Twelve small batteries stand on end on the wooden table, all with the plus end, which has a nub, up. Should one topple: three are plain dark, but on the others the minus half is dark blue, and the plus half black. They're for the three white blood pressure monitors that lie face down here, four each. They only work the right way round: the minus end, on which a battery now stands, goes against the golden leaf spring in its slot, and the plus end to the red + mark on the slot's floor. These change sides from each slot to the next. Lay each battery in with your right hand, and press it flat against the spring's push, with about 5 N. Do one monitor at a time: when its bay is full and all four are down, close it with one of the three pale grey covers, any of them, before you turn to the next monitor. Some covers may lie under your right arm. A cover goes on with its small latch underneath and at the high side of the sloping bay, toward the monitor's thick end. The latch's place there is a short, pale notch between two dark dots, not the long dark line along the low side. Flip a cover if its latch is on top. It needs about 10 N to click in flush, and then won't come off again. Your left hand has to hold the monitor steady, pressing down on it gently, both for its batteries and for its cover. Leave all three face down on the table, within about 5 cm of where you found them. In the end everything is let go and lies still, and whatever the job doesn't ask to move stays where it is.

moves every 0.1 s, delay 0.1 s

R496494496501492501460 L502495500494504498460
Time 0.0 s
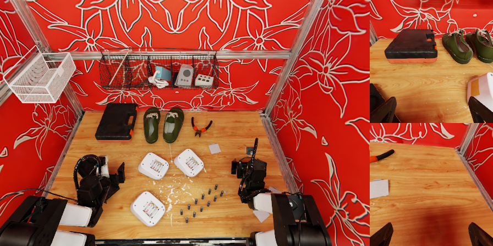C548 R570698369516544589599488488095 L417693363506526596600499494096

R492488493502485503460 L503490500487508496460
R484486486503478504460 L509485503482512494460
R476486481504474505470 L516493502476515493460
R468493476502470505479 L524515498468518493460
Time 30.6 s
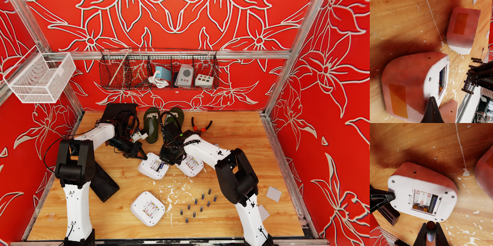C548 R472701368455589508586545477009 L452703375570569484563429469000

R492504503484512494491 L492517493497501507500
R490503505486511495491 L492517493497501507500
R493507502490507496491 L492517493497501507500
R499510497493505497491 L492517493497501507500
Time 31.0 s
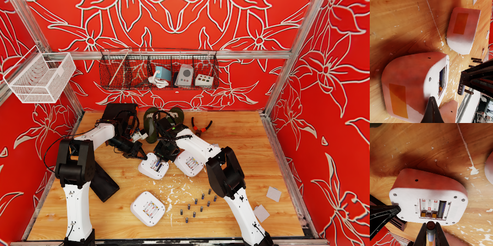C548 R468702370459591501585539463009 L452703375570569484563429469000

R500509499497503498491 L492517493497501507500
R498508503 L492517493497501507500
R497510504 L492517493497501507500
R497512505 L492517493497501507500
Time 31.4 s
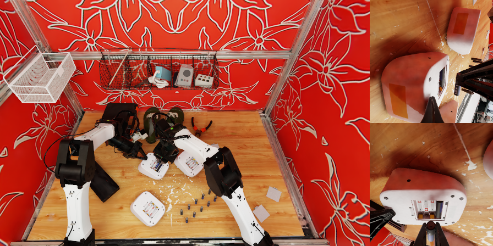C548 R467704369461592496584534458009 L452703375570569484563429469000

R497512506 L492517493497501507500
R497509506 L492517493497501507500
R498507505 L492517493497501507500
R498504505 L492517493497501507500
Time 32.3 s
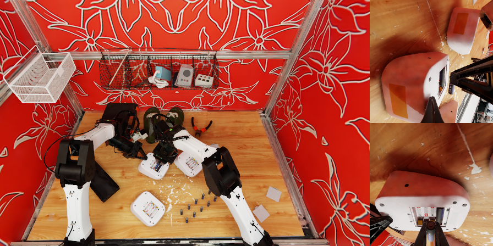C548 R467707369461592496584534457009 L452703375570569484563429469000

R500502503 L492517493497501507500
R501500502 L492517493497501507500
L492517493497501507500
L492517493497501507500
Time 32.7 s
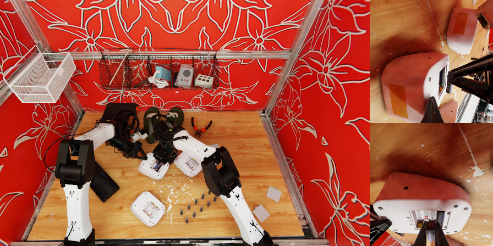C548 R466708370461592497584534457009 L452703375570569484563429469000

R501501500 L492517493497501507500
R500502500 L492517493497501507500
R500504500 L492517493497501507500
R499506499 L492517493497501507500
R500506499 L492517493497501507500
R500506498 L492517493497501507500
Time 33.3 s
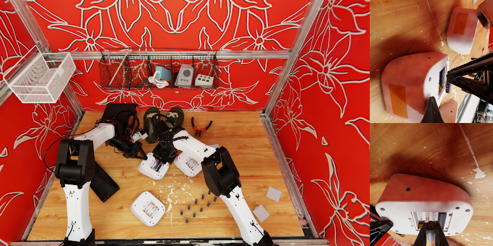C548 R466708370460592498584535458009 L452703375570569484563429469000

R501504498 L492517493497501507500
R501504498 L492517493497501507500
R501503498 L492517493497501507500
R501503498 L492517493497501507500
R501502498 L492517493497501507500
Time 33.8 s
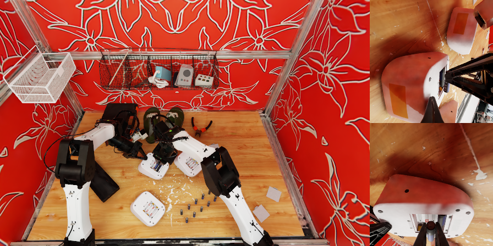C548 R466708370461592498584535458009 L452703375570569484563429469000

L492517493497501507500
L492517493497501507500
L492517493497501507500
L492517493497501507500
R500500500500499500514 L492517493497501507500
R500500500500499500512 L492517493497501507500
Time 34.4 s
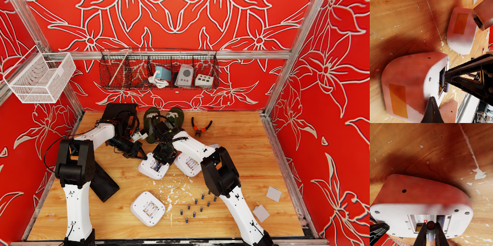C548 R466709370461592497584534458010 L452703375570569484563429469000

R500500500500499500510 L492517493497501507500
L492517493497501507500
L492517493497501507500
L492517493497501507500
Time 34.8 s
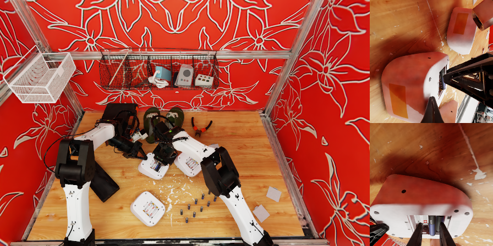C548 R466709370461592497584534457020 L452703375570569484563429469000

R500494493502500500500 L492517493497501507500
R500488487504501500500 L492517493497501507500
R498486483505502500500 L492517493497501507500
R495482484506502500500 L492517493497501507500
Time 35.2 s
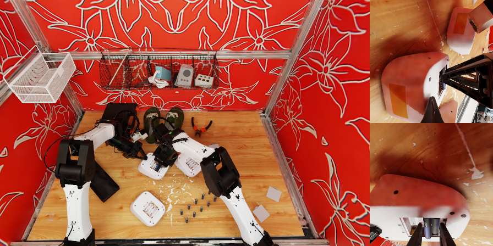C548 R467711368462593498584533458020 L452703375570569484563429469000

R493481487506502501500 L492517493497501507500
R495482491504502502500 L492517493497501507500
R496485496503502502487 L492517493497501507500
R496489499502501502487 L492517493497501507500
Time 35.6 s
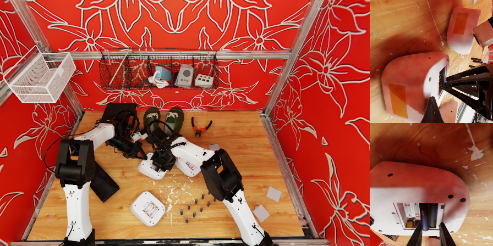C548 R465710364464593501585533459017 L452703375570569484563429469000

R497490499501501501493 L492517493497501507500
R499493498 L492517493497501507500
R499495498 L492517493497501507500
R499495498 L492517493497501507500
R499495498 L492517493497501507500
R500495498 L492517493497501507500
R500495498 L492517493497501507500
R500495498 L492517493497501507500
R500495498 L492517493497501507500
R500495498 L492517493497501507500
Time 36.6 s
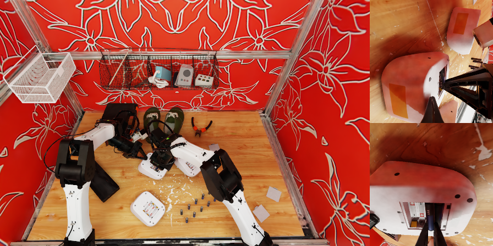C548 R464710364463593503584535459006 L452703375570569484563429469000

R499495498 L492517493497501507500
R499495499 L492517493497501507500
R499495499 L492517493497501507500
R499495499 L492517493497501507500
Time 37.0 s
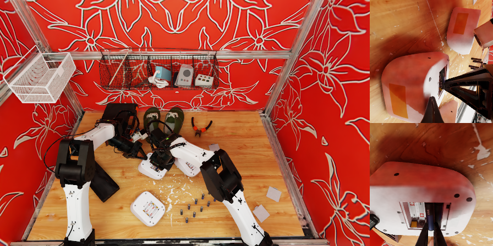C548 R464710364463593503584534458006 L452703375570569484563429469000

R499496499 L492517493497501507500
R499496499 L492517493497501507500
R499496499 L492517493497501507500
R499496499 L492517493497501507500
R499496500 L492517493497501507500
R499496500 L492517493497501507500
R499497501 L492517493497501507500
R499497502 L492517493497501507500
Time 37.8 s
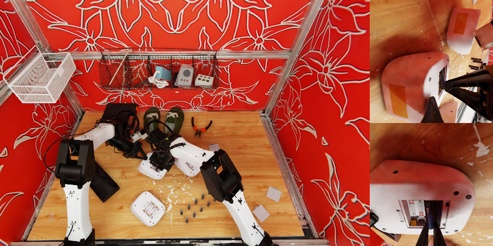C548 R464710364464593503584534458005 L452703375570569484563429469000

R499497502 L492517493497501507500
R499497502 L492517493497501507500
R499498503 L492517493497501507500
R499498503 L492517493497501507500
R499498503 L492517493497501507500
R499498503 L492517493497501507500
R499498503 L492517493497501507500
R499496504 L492517493497501507500
R498494505501500502500 L492517493497501507500
R497497505 L492517493497501507500
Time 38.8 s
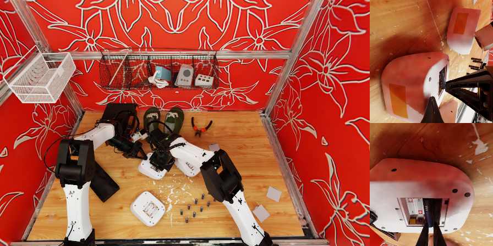C548 R464709363464593502584534458005 L452703375570569484563429469000

R498502504 L492517493497501507500
R502516501499500497500 L492517493497501507500
R504525499497500495500 L492517493497501507500
R505531498497500494500 L492517493497501507500
R506536497496500493500 L492517493497501507500
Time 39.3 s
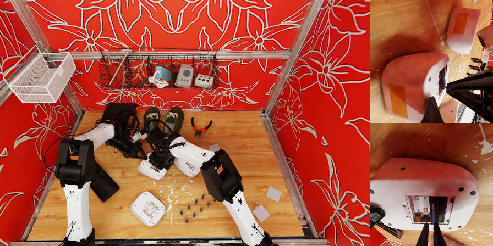C548 R463708364463593503584535458005 L452703375570569484563429469000

R508541495495500492500 L492517493497501507500
R508543494495500492500 L492517493497501507500
R509542494495500492500 L492517493497501507500
R509545493495500491500 L492517493497501507500
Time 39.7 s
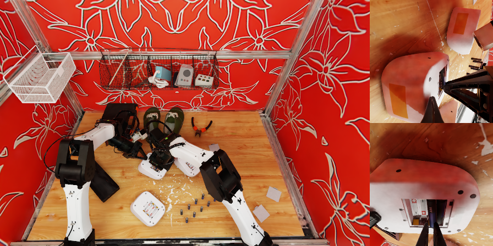C548 R463709364463593502584534458005 L452703375570569484563429469000

R510547492494500490500 L492517493497501507500
R511550492494500490500 L492517493497501507500
R512553491494500489500 L492517493497501507500
R512553491494500489500 L492517493497501507500
R512553491494500489500 L492517493497501507500
R512553491494500489500 L492517493497501507500
R512553491494500489500 L492517493497501507500
R512553491494500489500 L492517493497501507500
R512553491494500489500 L492517493497501507500
R512553491494500489500 L492517493497501507500
R512553491494500489500 L492517493497501507500
R512553491494500489500 L492517493497501507500
R512553491494500489500 L492517493497501507500
R511555491494500489500 L492517493497501507500
R511555491494500489500 L492517493497501507500
R511555491494500489500 L492517493497501507500
R511555491494500489500 L492517493497501507500
R512555491494500489500 L492517493497501507500
R511557491494500489500 L492517493497501507500
R510559491494500489500 L492517493497501507500
R510561491494500489500 L492517493497501507500
R500500500500500500500 L492517493497501507500
L492517493497501507500
R500503500 L492517493497501507500
R501504500 L492517493497501507500
R501504500 L492517493497501507500
R501504500 L492517493497501507500
R501504500 L492517493497501507500
R500504500 L492517493497501507500
R500504500 L492517493497501507500
R500504500 L492517493497501507500
R500503500 L492517493497501507500
R500503500 L492517493497501507500
R500503500 L492517493497501507500
R500503499 L492517493497501507500
R500503499 L492517493497501507500
R500503499 L492517493497501507500
R500503499 L492517493497501507500
R500503500 L492517493497501507500
R500503500 L492517493497501507500
R500503499 L492517493497501507500
R500503499 L492517493497501507500
R500503499 L492517493497501507500
R500503500 L492517493497501507500
R500503500 L492517493497501507500
R500503499 L492517493497501507500
R500502499 L492517493497501507500
R500502500 L492517493497501507500
R500502500 L492517493497501507500
R500502500 L492517493497501507500
R500502500 L492517493497501507500
R499505500 L492517493497501507500
R499505500 L492517493497501507500
R499505500 L492517493497501507500
R499505500 L492517493497501507500
R499505500 L492517493497501507500
R498507500 L492517493497501507500
R497510500 L492517493497501507500
R496512500 L492517493497501507500
R500500500 L492517493497501507500
L492517493497501507500
L492517493497501507500
L492517493497501507500
L492517493497501507500
L492517493497501507500
L492517493497501507500
L492517493497501507500
L492517493497501507500
L492517493497501507500
L492517493497501507500
L492517493497501507500
R502512498499500498500 L492517493497501507500
R503522496498500496500 L492517493497501507500
R505529495497500495500 L492517493497501507500
R505531495497500494500 L492517493497501507500
R506535493496500493500 L492517493497501507500
R508539492496500492500 L492517493497501507500
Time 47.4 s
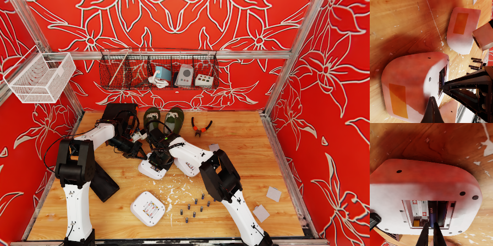C548 R463710364463593502584535458005 L452703375570569484563429469000

R511539491495500492500 L492517493497501507500
R512542491495500491500 L492517493497501507500
R512545490495500490500 L492517493497501507500
R513547489494500490500 L492517493497501507500
R514550489494500489500 L492517493497501507500
R514552488494500489500 L492517493497501507500
R514552488494500489500 L492517493497501507500
R514552488494500489500 L492517493497501507500
R514552488494500489500 L492517493497501507500
R514552488494500489500 L492517493497501507500
R514552488494500489500 L492517493497501507500
R514552488494500489500 L492517493497501507500
R514552488494500489500 L492517493497501507500
R514552488494500489500 L492517493497501507500
R511538491495500492500 L492517493497501507500
R507524494497500494500 L492517493497501507500
R504511496498500497500 L492517493497501507500
R501498499500500500500 L492517493497501507500
R501494499 L492517493497501507500
R502490498 L492517493497501507500
R507482494507498498521 L492517493497501507500
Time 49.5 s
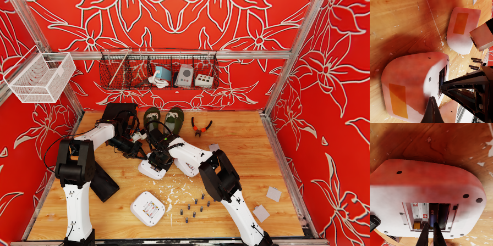C548 R462710364463593502584535459005 L452703375570569484563429469000

R511474490515496496521 L492517493497501507500
R523471480521494493512 L492517493497501507500
R532466476525494492500 L492517493497501507500
R532461478528494495500 L492517493497500507500
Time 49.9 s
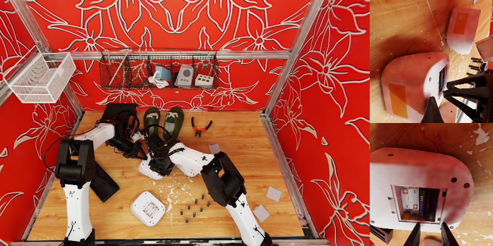C548 R466711358468594509588533466025 L452703375570569484563429469000

R529457485532494498500 L492517493497501507500
R528459489533494499500 L492517493497501507500
R528464488533495499500 L492517493497501507500
R528467487533495498500 L492517493497501507500
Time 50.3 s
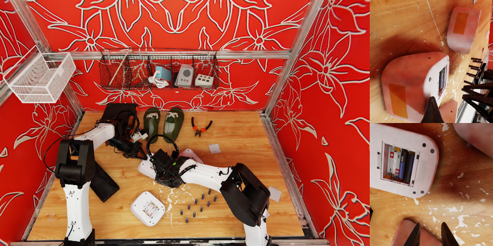C548 R474706347472592526592533481025 L452703375570569484563429469000

R528468486533495498500 L492517493497501507500
R527468486533496499500 L492517493497500507500
R527468486533496499500 L492517493497501507500
R526469485533497499500 L492517493497501507500
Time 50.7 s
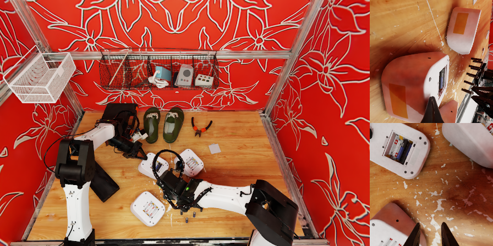C548 R484703335472583549595531502025 L452703375570569484563429469000

R526470484533497499500 L492517493497501507500
R527471482533498499500 L492517493497501507500
R528472481533498499500 L492517493497501507500
R527472480532499500500 L492517493497501507500
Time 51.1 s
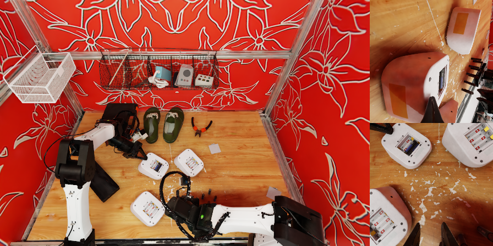C548 R492701324469568566595523520025 L452703375570569484563429469000

R526473480532500500500 L492517493497501507500
R523476478531501500500 L492517493497501507500
R521478479530502500500 L492517493497501507500
R518480488523504502500 L492517493497501507500
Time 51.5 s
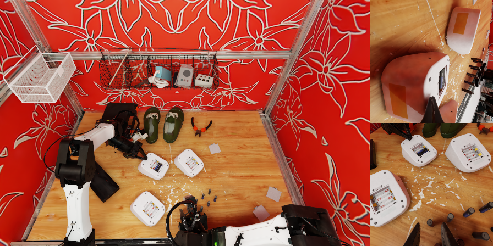C548 R497698313464550579593511536025 L452703375570569484563429469000

R513489497522505503500 L492517493497501507500
R509496502521505503500 L492517493497501507500
R505501500520503502500 L492517493497501507500
R502497502514503504500 L492517493497501507500
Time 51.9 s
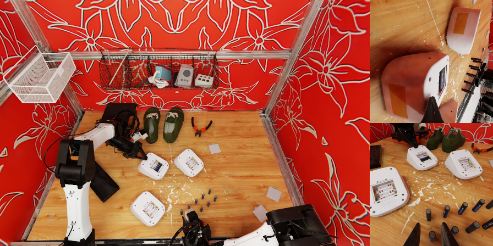C548 R499700308463535586592499540025 L452703375570569484563429469000

R500492504509504508500 L492517493497501507500
R501492506506504508500 L492517493497501507500
R503495505504504506500 L492517493497501507500
R503495505504504505500 L492517493497501507500
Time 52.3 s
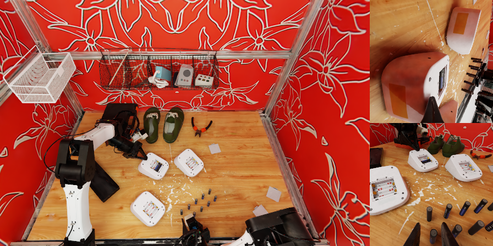C548 R498703308462528588592497540025 L452703375570569484563429469000

R503496505503504504500 L492517493497501507500
R504498505503503504500 L492517493497501507500
R505497504503503503500 L492517493497501507500
R505495505503503503500 L492517493497501507500
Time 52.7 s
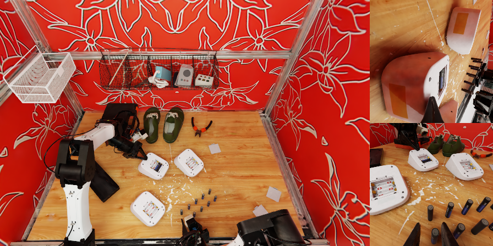C548 R498705308462526589592498540025 L452703375570569484563429469000

R504492504502504503500 L492517493497500507500
R504491504503504503500 L492517493497501507500
R505492505503504502500 L492517493497501507500
R504491505503503502500 L492517493497501507500
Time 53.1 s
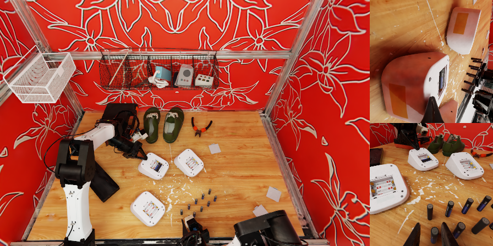C548 R498705308462526589592499540025 L452703375570569484563429469000

R504493504502503502500 L492517493497501507500
R503494503 L492517493497501507500
R503496503 L492517493497501507500
R502498502 L492517493497501507500
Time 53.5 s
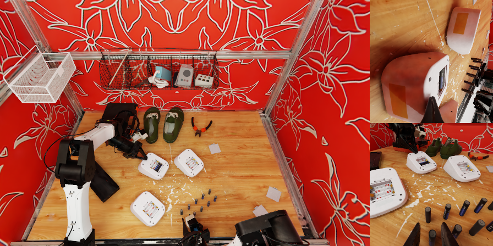C548 R499703308463523590592499538025 L452703375570569484563429469000

L492517493497501507500
L492517493497501507500
L492517493497501507500
L492517493497501507500
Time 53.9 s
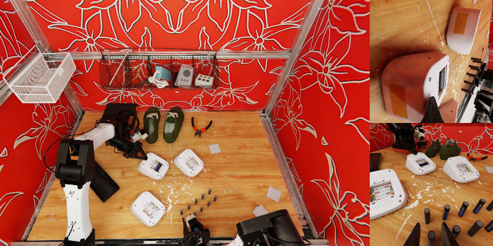C548 R499703308464523590593499538025 L452703375570569484563429469000

L492517493497501507500
R500506500 L492517493497501507500
R501511500499499499500 L492517493497501507500
R501514500 L492517493497501507500
R500515500 L492517493497501507500
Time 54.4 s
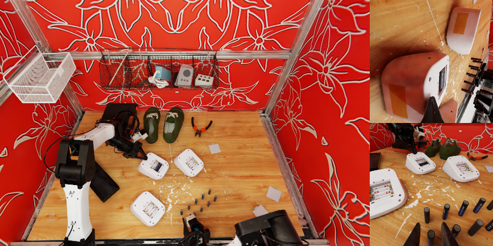C548 R499704308464523590593499537025 L452703375570569484563429469000

R498513500 L492517493497501507500
R497512500 L492517493497501507500
R498511500 L492517493497501507500
R498510499 L492517493497501507500
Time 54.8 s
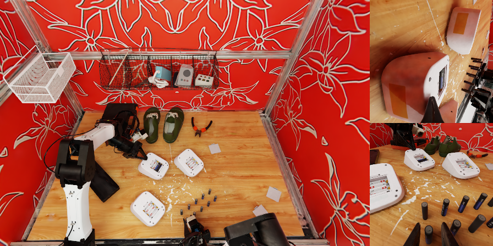C548 R500707309464523590593499537025 L452703375570569484563429469000

R498510499 L492517493497501507500
R498509499 L492517493497501507500
R498507499 L492517493497501507500
R498505499 L492517493497501507500
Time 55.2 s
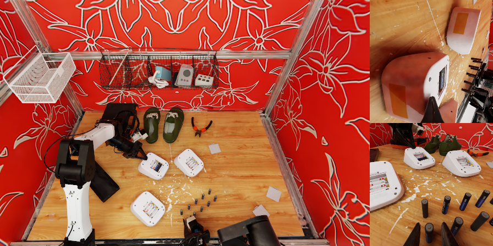C548 R500709309464523590593499537025 L452703375570569484563429469000

R498505499 L492517493497501507500
R499505499 L492517493497501507500
R499505499 L492517493497501507500
R499505499 L492517493497501507500
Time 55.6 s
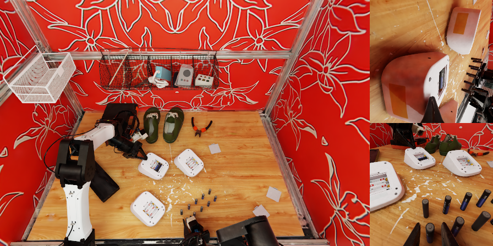C548 R499709309464523590593500537025 L452703375570569484563429469000

R499504499 L492516493497501507500
R499503499 L492517493497501507500
L492517493497500507500
L492517493497501507500
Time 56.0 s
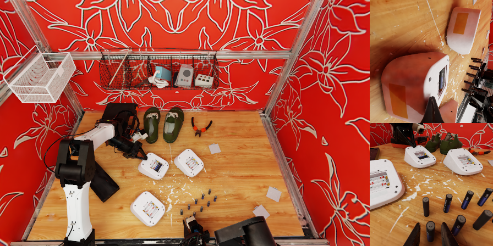C548 R499710308463524590593500538025 L452703375570569484563429469000

L492517493497501507500
L492517493497501507500
L492517493497501507500
R501500500500500500474 L492517493497501507500
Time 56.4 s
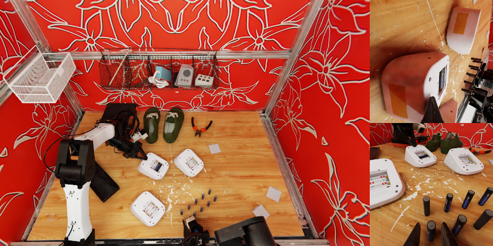C548 R499710308463524590592500538025 L452703375570569484563429469000

R500500500500500500474 L492517493497501507500
R500500500500500500490 L492517493497501507500
R500500500500500500491 L492517493497501507500
R500500500500500500491 L492517493497501507500
R500500500500500500491 L492517493497501507500
R500490500 L492517493497501507500
R500480500 L492517493497501507500
